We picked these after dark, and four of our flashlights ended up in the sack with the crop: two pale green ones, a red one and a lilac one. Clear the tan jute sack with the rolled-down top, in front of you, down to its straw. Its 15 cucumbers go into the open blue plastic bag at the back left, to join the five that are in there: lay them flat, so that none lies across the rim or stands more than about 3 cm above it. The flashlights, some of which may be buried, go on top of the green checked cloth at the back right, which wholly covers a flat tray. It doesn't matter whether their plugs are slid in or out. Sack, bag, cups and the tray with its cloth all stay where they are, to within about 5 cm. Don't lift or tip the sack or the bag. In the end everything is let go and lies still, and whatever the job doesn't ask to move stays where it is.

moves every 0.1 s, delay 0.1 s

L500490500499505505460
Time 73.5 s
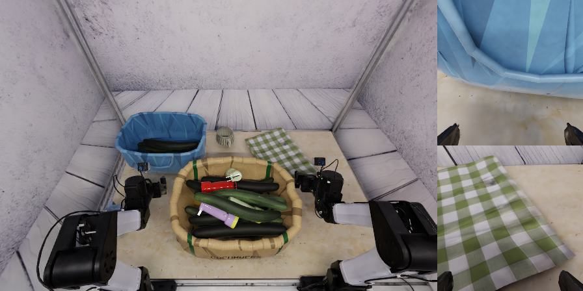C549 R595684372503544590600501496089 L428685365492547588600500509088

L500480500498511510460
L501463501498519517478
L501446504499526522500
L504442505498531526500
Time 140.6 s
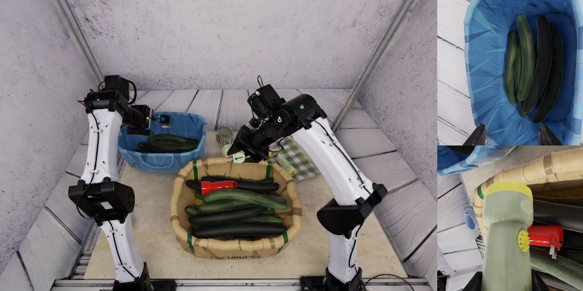C549 R511625347441581509578559479037 L437632390524582553493556417043

hold
R500502500
R500504501
R500504501
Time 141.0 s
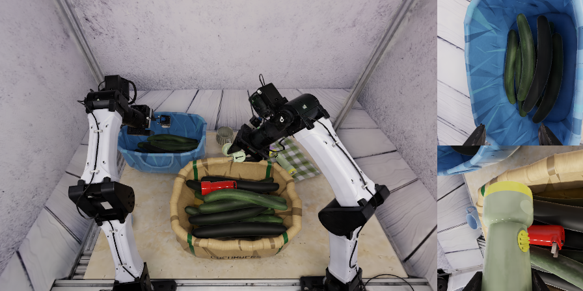C549 R511624347440580510577560480037 L437632390524582553493555417043

R507504508501499498490
R513504515503499497490
R526504530509498496490
R534507541512496494490
R544512552516495492490
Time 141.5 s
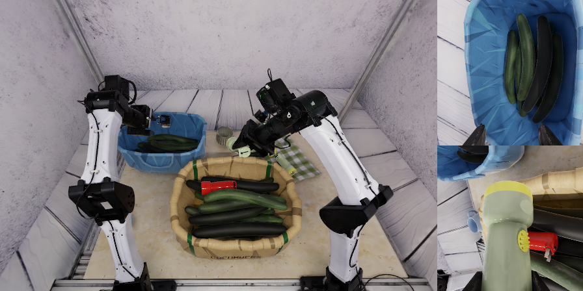C549 R517621351440579515577562485037 L437632390524582553493555417043

R549512560520494491490
R552513563523493489490
R551512566525492488490
R549514569526492486490
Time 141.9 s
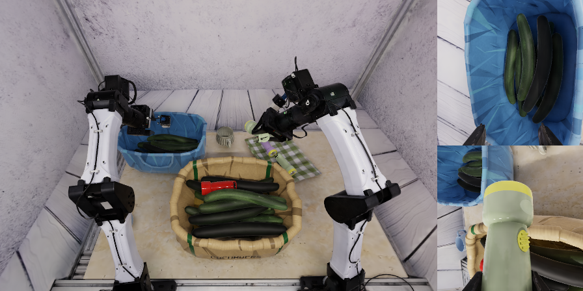C549 R534620368444577531581559500037 L437632390524582553493555417043

R549514570526492485490
R550516571526492484490
R551518571525493484490
R548530568520493483490
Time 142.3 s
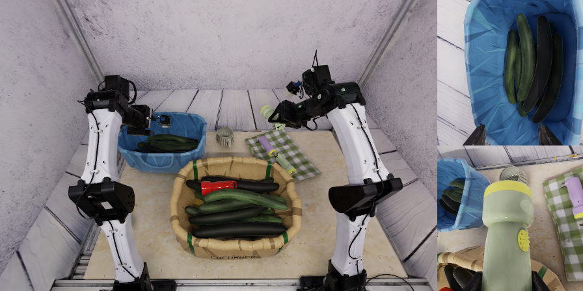C549 R551623388452574547587546517037 L437632390524582553493555417043

R544544564515493482490
R537564557506492481490
R533577550500492482490
R530582543501492483490
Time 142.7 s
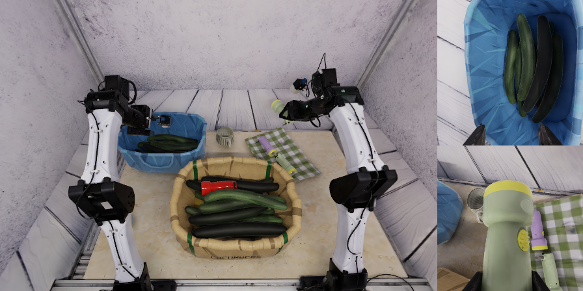C549 R565634405460574554592529528037 L437632390524582553493555417043

R529580538505493484490
R529575537512493485490
R529560541520493487490
R527542544527493488490
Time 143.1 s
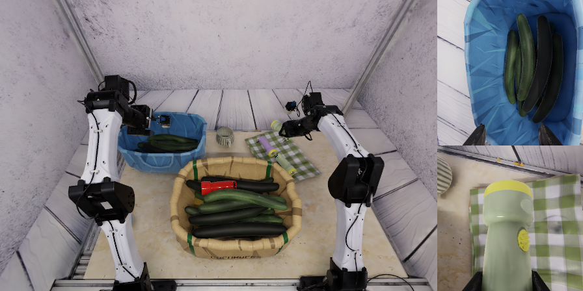C549 R574667412467582546592518534037 L437632390524582553493555417043

R526531546529493489490
R520524541525495492490
R514523535518497494490
R509528525511498497490
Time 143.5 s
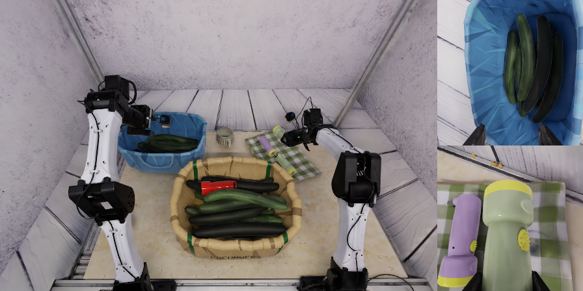C549 R581681421470575559591503542037 L437632390524582553493555417043

R505539516505499498490
R503543507
R502539504
R502532504
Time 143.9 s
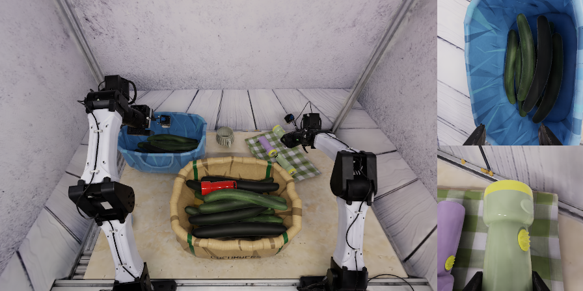C549 R582687425471571564590497544037 L437632390524582553493555417043

R502527504
R502524503
R502523501
R502522501497501501490
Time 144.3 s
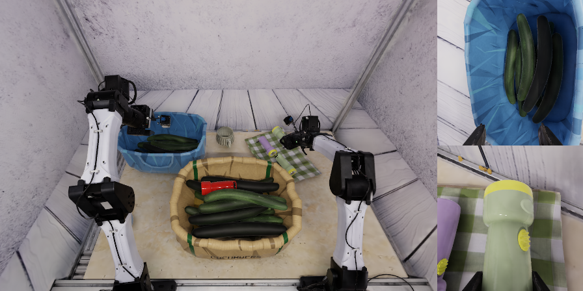C549 R582689426471570566590496544037 L437632390524582553493555417043

R502523500497501501490
R502523500497501501490
R502522500497501501490
R502519499497501501490
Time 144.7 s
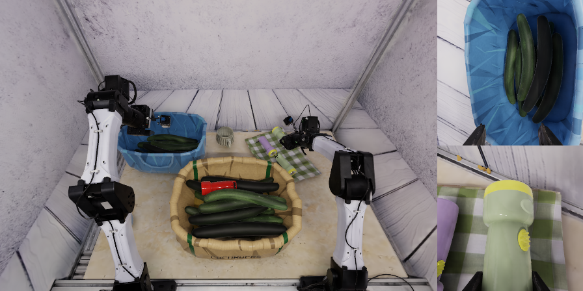C549 R582691426471570566590496544037 L437632390524582553493555417043

R501512499
R500503500
R499498501
R499498500
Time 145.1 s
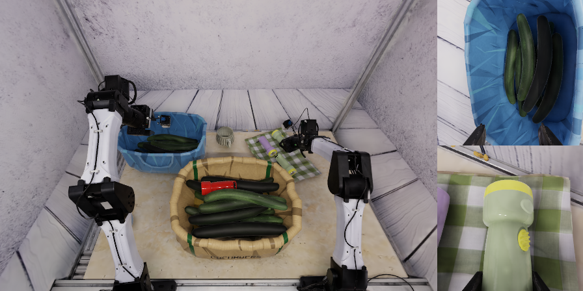C549 R583695426471571564590497543037 L437632390524582553493555417043

hold
hold
R499498500
R500497500
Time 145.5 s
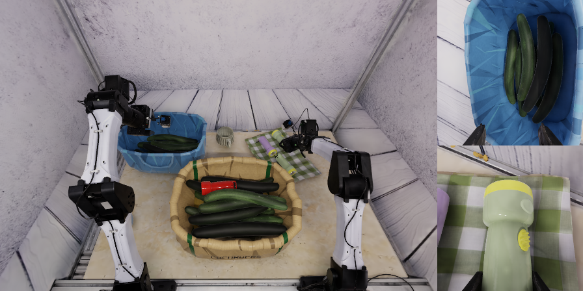C549 R583695426471571564590498543037 L437632390524582553493555417043

R500497500
R499498500
R499498500
R500498500500500500514
R500498500500500500512
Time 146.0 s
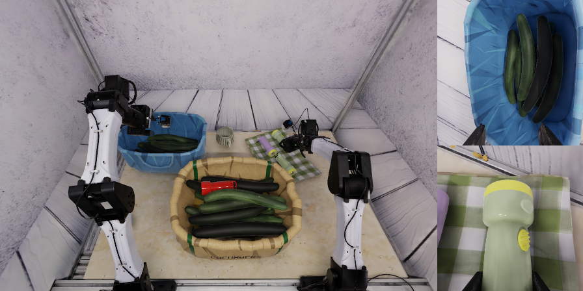C549 R583695426471571564590498543038 L437632390524582553493555417043

R500498500500500500508
R500498500
R500498500
R500498500
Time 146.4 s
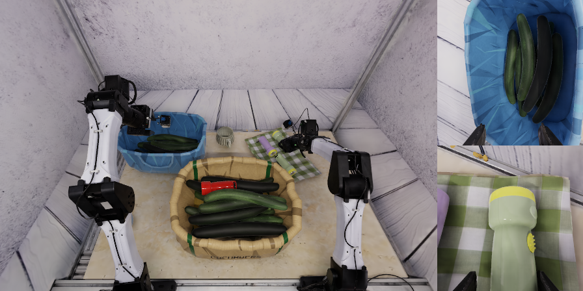C549 R583695426471571564590498543048 L437632390524582553493555417043

R500498500
R500498500
hold
R500498500
R500498500
R500498500
R500498500
R500497501
R500497501
R500497501
R500497501
R500497502
R500497501
R501491498 L507500494
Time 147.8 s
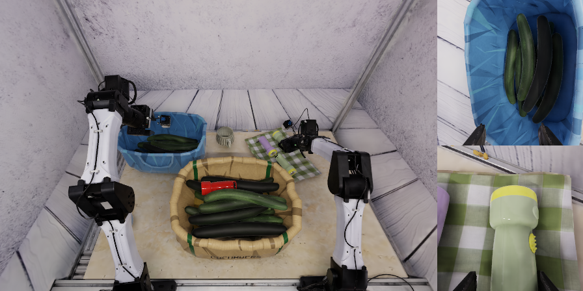C549 R583695426471571564590498543048 L437632390524582553493555417043

R503487493 L515500488498501499500
R505477485 L531496475497502499500
R508469478 L541485466498502499500
R509464466 L552479454498502499500
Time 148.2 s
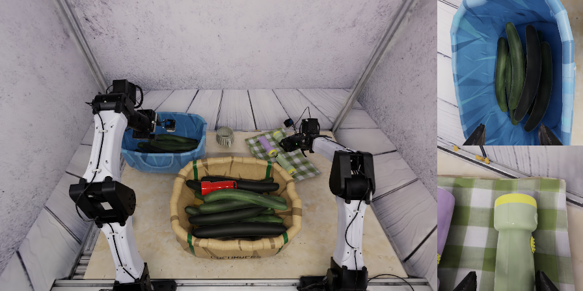C549 R583691424471571564590498543048 L444637386527585546491550414043

R510465457498500499500 L556478450498501499500
R508468444 L558483447496501498500
R507469436497499499500 L557489448493500498500
R506471431498498499500 L556493448492499498500
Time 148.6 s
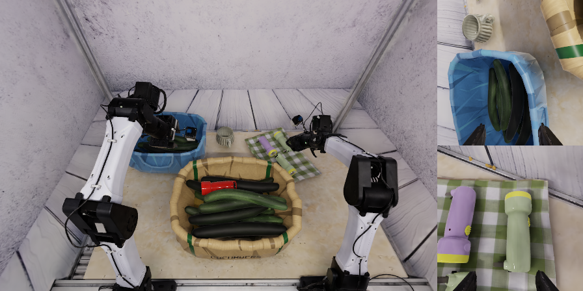C549 R586677411472570565591498541048 L465631371532585541485547413043

R506471432 L554495447491498499500
R505477441498498499500 L553495445490498499500
R504483448497498499500 L552492446491498499500
R502494459496497499500 L550492447491497499500
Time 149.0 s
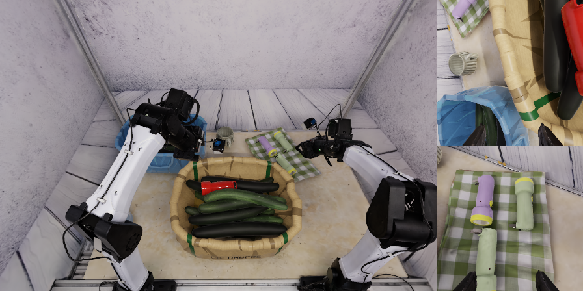C549 R588662392472569567591497541048 L487630354535588531481540410043

R501503466495498499500 L549490449492497499500
R500511478494498499500 L542488457494496498500
R500514486495498500500 L535491465494496499500
R500515491495498500500 L525498477494495501500
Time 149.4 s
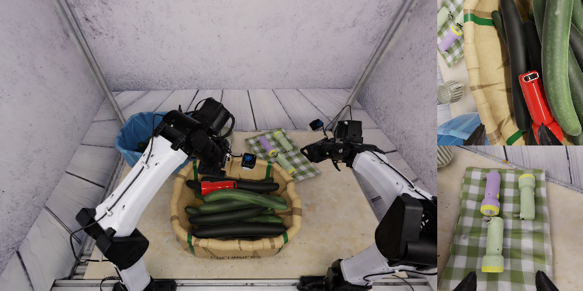C549 R589658383472569567591497541048 L506627337539589523477534409043

R501514493496498499500 L518502486495495502500
R500514493497498499500 L507504493496495502500
R500513494497498499500 L500502498498496502500
R500511495 L497500501500496501500
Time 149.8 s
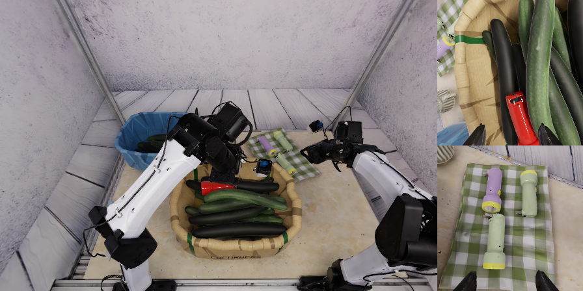C549 R589659382471570565591498542048 L513627332539590519479529407043

R501505498 L498499502
R500504499 L498500502
R500504499 L498500503
R500503500 L498499502
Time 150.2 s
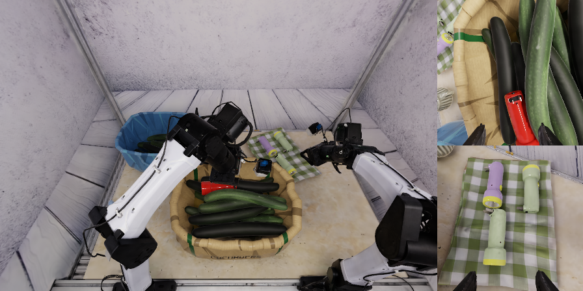C549 R589661381471571564590498543048 L513627332538590520480528406043

L499499502
hold
hold
hold
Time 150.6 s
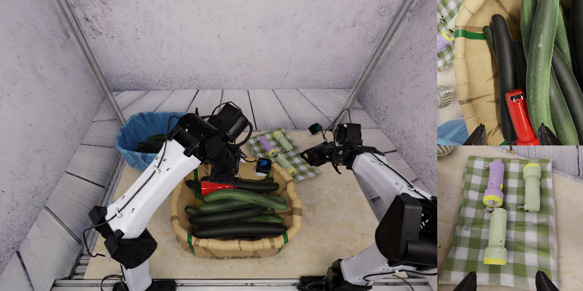C549 R589661381471571564590498543048 L512627332537591520481529406043

L506505495496502501500
L511510489492504502500
L519525484487505504500
L525539478482507506500
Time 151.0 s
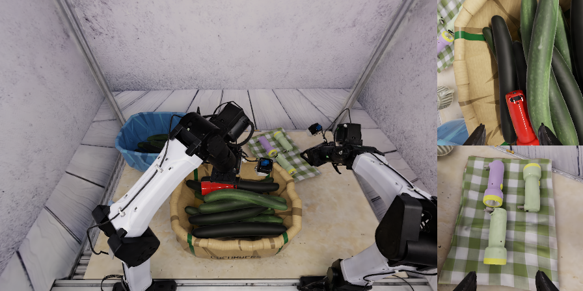C549 R589661381471571564590498543048 L514628332536591519480527406043

L522546481482505508500
L518548486484503510500
L511542491489501508500
L509536492492501505500
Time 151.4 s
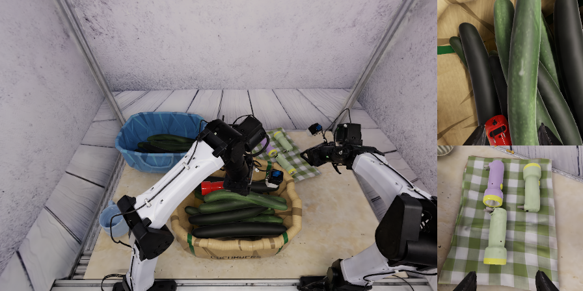C549 R589661381471571564590498543048 L521641328529596504474512404043

L507528494495501502500
L508520496
L508513497
L507508497499500497500
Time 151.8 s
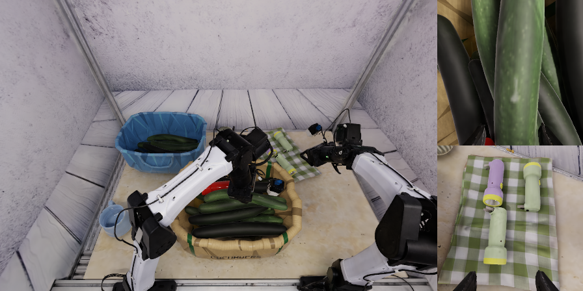C549 R589662381471572563590498543048 L522651327524597499474506404043

L505502496499501497500
L503498495499501497500
L501496494499501497500
L500497493
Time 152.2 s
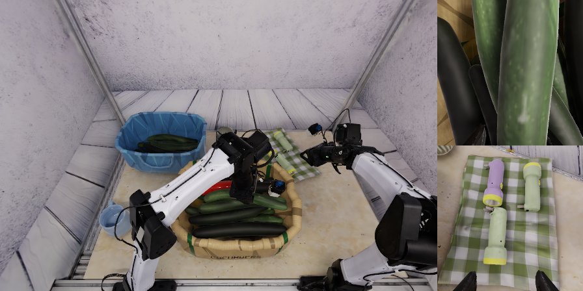C549 R589661381471572563590498543048 L523653328524597500474507404043

L500496493
L500494493
L500495494
L500496495
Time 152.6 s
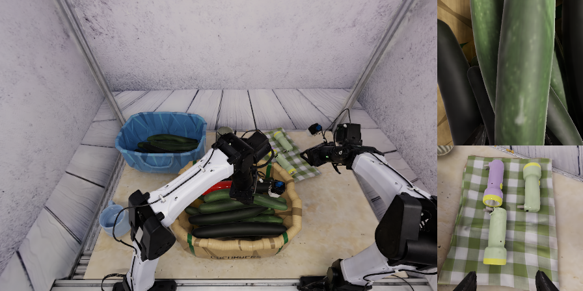C549 R589661381471572564590498543048 L523653327526597499474506404043

L500498497
hold
hold
hold
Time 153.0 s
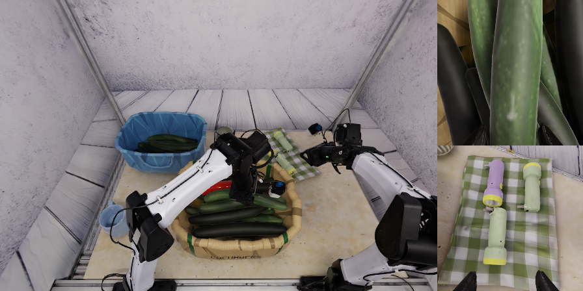C549 R589661381471572564590498543048 L524652326527596499473506404043

L499501500500500501493
L499501500500500501493
L499501500500500501486
L499501500500500501486
L499501500500500501486
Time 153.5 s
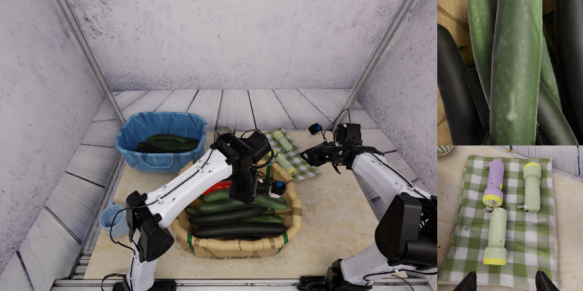C549 R589661381471572564590498543048 L524652326527596499473506404031

L500501501500500500486
L500501501500500500493
L500501501500500500493
L500495501502500500493
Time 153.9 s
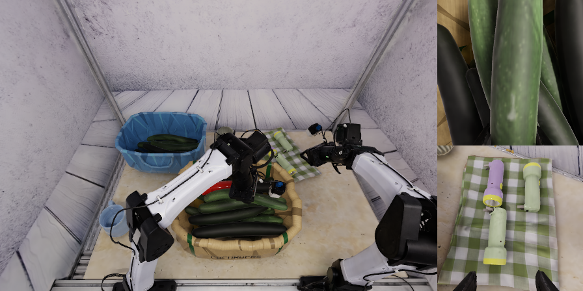C549 R589661381471572564590498543048 L524652326527596499473506404031

L500489501505500500490
L500478502510500500490
L500467503514500499490
L500455504518499498490
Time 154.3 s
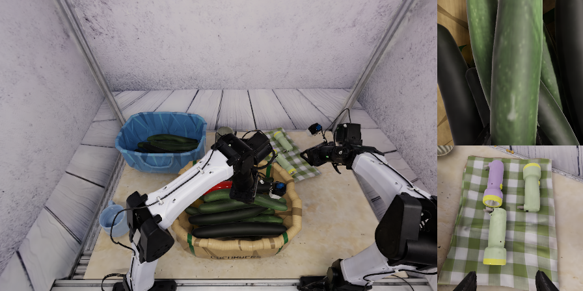C549 R589661381471571564590498543048 L523652326524597501472508404031

L502445507521498495490
L503447510521498494490
L501453510519498494490
L499465510514497494490
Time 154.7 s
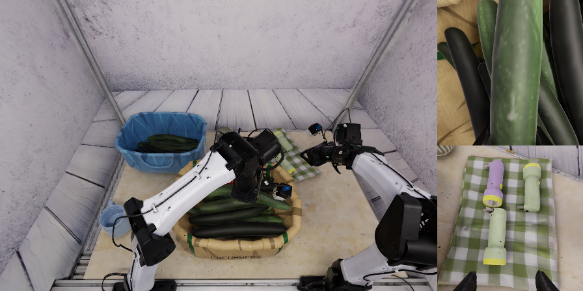C549 R589661381471571564590498543048 L524642324522597513470519407031

L499472510511497494490
L501474510509497493490
L503474510509498492490
L504474510509498492490
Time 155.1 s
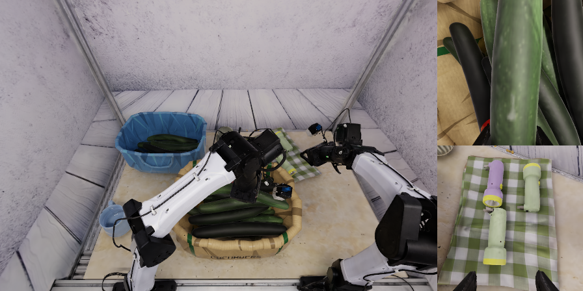C549 R589661381471571564590498543048 L523641324520597516470521407031

L505474510509498491490
L505476509508499492490
L503482507506499494490
L502485504505500495490
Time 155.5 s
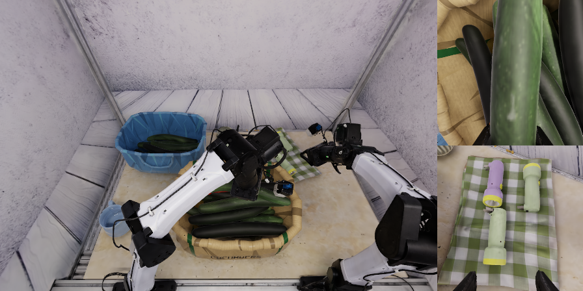C549 R589661381471571564590498543048 L523638326523595520472526408031

L501490502503500496490
L501494501502500498490
L501498501
L502502501
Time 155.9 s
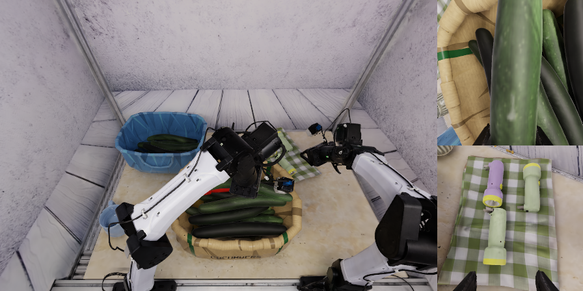C549 R589661381471571564590498543048 L523634326527593523473531409031

L502503501
L502503501
L502503501
L501503501
L501504501
L501504501
L501504501
L501504501
L494504508501500500490
L487503516
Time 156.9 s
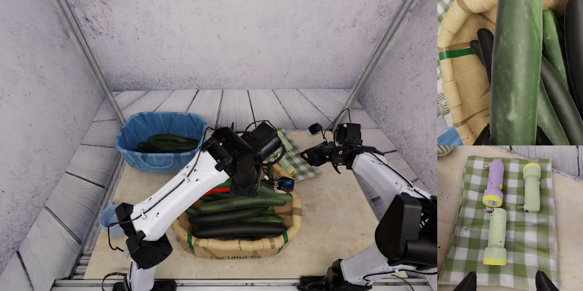C549 R589661381471571564590498543048 L523634326527593524473531409031

L474503531504500500490
L461498541507499499490
L450494551510500498490
L446488554512502496490
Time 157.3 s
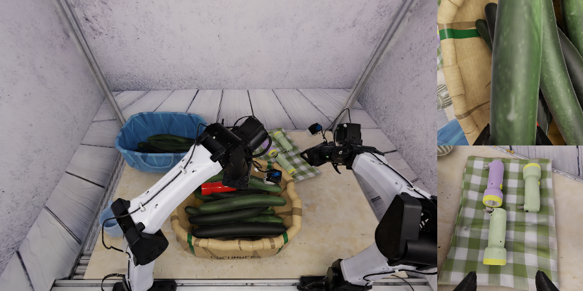C549 R589661381471571564590498543048 L516638337524593526476532408031

L446485557514503496490
L448487557514505495490
L452491556514506496490
L454494556514507496490
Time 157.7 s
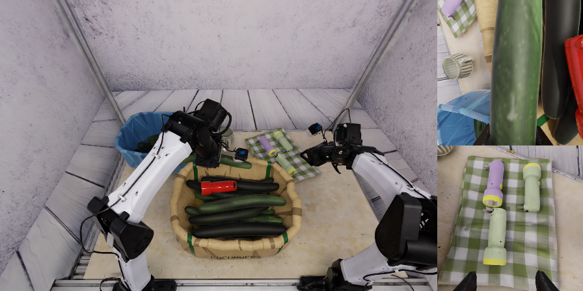C549 R589661381471571564590498543048 L495637357523590537481541411031

L456496557514507496490
L458499559514507495490
L460506562513507496490
L461515566512508496490
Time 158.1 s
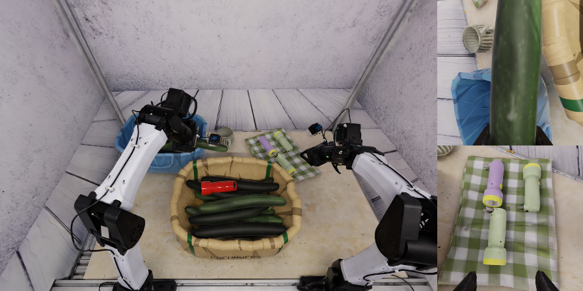C549 R589661381471571564590498543048 L475636374523585547484552416031

L462519568512508497490
L462515569514508496490
L462506570517507495490
L462498571519507494490
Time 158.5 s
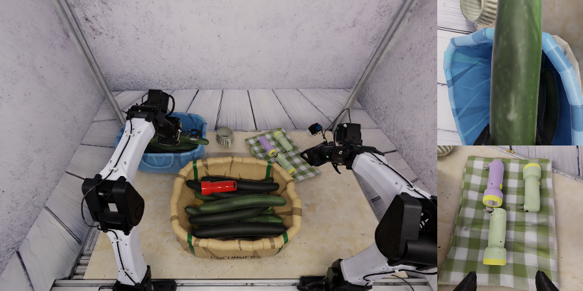C549 R589661381471571564590498543048 L458648393522584550484553417031

L466502571519507495490
L469509570518507495490
L481526564515508496490
L492539558512508496490
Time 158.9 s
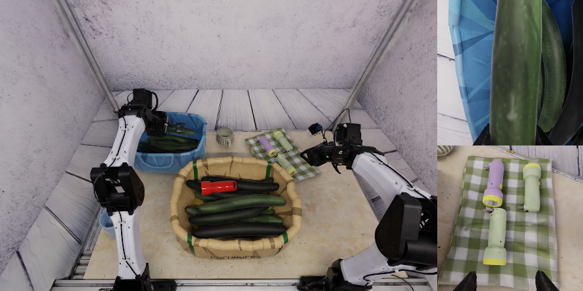C549 R589661381471571564590498543048 L442656413522578559485562423031

L504547550510508496490
L511547545510508495490
L514535536510508495490
L514522531511507495490
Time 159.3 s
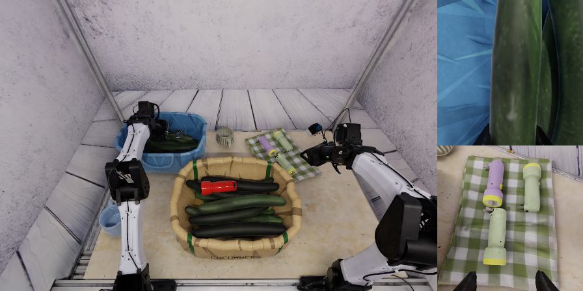C549 R589661381471571564590498543048 L437680425523579557485561422031

L514505525512507496490
L514500520512506495490
L514502517510506495490
L513509515509505496490
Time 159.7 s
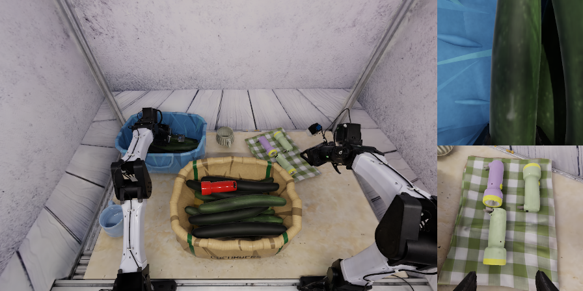C549 R589661381471571564590498543048 L437687429524577559484563424031

L513513511506505496490
L512517507504505496490
L512517503501505497490
L512518502500505497490
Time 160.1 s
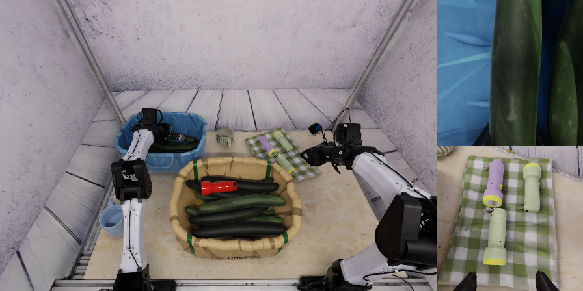C549 R589661381471571564590498543048 L438687432525573563484568428031

L512518500500504497490
L512518500500504497490
L512518500499504497490
L511518498498504498490
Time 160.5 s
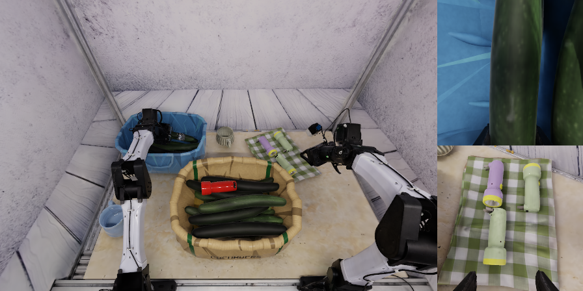C549 R589661381471571564590498543048 L438687433526572564484569429031

L511517498498504498490
L511517498498504498490
L510517498498503499490
L510516497498503499490
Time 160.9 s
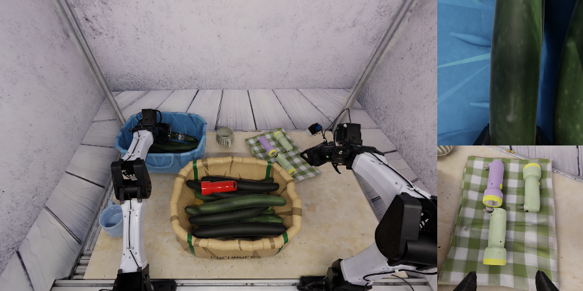C549 R589661381471571564590498543048 L438687433527571565485570430031

L510517496497503499490
L509516495496502500490
L509515493495502500490
L509515493495502500490
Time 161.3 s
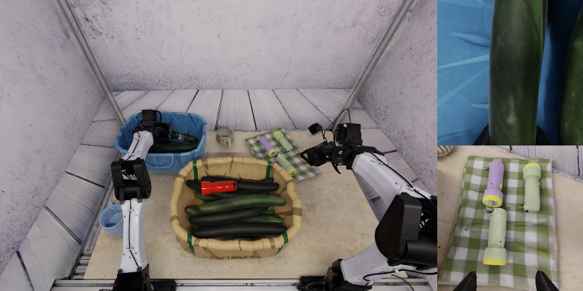C549 R589661381471571564590498543048 L438687434528569566485571432031

L508515493495502500490
L508515493495502500490
L508514493495502500490
L508514493495502500490
L508514493495502500490
L508514493495502500490
L508514493495502500490
L508514493495502500490
L508513493495502500490
L508514493495502500490
L508514493495502500490
L508514493495502500514
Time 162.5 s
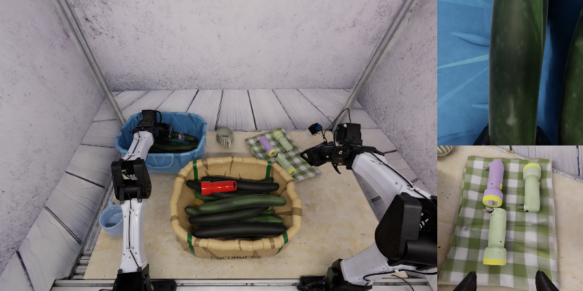C549 R589661381471571564590498543048 L438687434528569567485572432031

L508514493495502500510
L507513493494501499506
L488503494496497499500
L479498496497496499500
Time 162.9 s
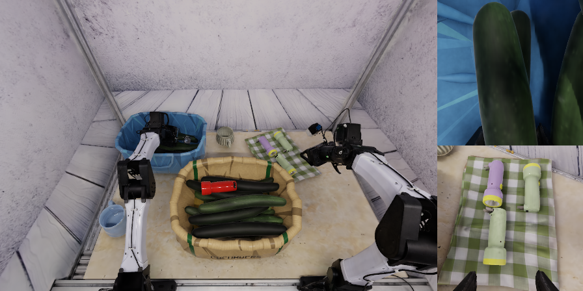C549 R589661381471571564590498543048 L446691433531571563479570432040

L481498496497496499500
L483498496497496499500
L483492494498496499500
L483486493498495500500
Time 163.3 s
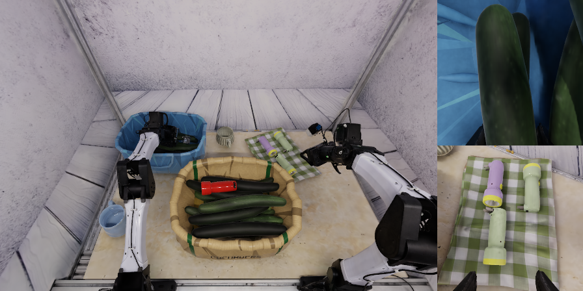C549 R589661381471571564590498543048 L446691433533571563480570431039

L483476487499495501500
L483465480499495502500
L482452470498495502500
L485442466498495502500
